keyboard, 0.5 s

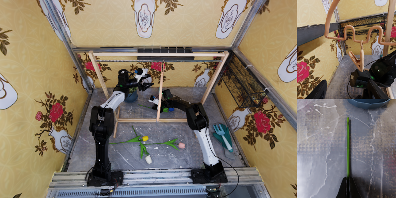R 46 880 636, -69 69 21, 29 0 96, 4. L 15 577 645, 96 2 28, 27 17 -95, 66. Camera 894, 0 77 64, 100 -1 0

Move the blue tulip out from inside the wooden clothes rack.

R> d1 r49 s2 k1 x4
